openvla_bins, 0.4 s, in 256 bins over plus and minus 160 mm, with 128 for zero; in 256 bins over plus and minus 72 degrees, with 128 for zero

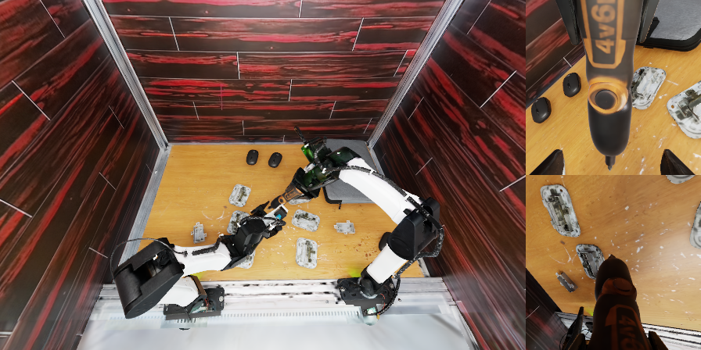R 110 65 782, -52 49 70, 77 62 14, 43. L 38 133 795, 49 -48 73, 68 73 3, 65. Camera 862, 1 -60 -80

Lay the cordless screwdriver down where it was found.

128 128 128 128 128 128 0 141 115 142 129 128 128 187
